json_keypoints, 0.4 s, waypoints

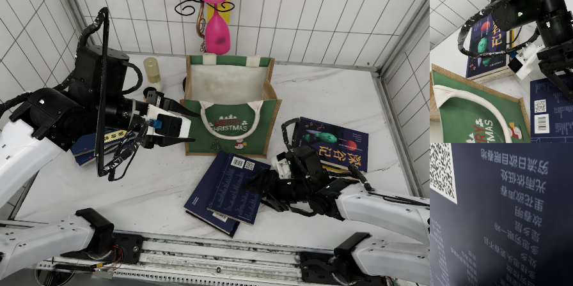R 172 -77 37, 18 72 -67, -17 -64 -75, 62. L 179 79 306, 19 -87 -46, -79 14 -60, 41. Camera -137 5 742, 54 5 -84, 9 -100 1
{"right": {"points": [150.8, -163.4, 116.7, 179.1, -50.1, 67.4, 165.4, -103.0, 6.2]}, "left": {"points": [155.6, 183.4, 360.3, 154.9, 83.4, 287.4, 203.1, 75.0, 323.9]}}

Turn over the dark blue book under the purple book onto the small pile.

{"right": {"points": [148.4, -176.6, 133.4, 174.9, -67.4, 87.6, 169.7, -85.6, 55.9]}, "left": {"points": [133.2, 193.5, 346.8, 135.2, 80.3, 293.7, 163.1, 72.6, 357.7]}}
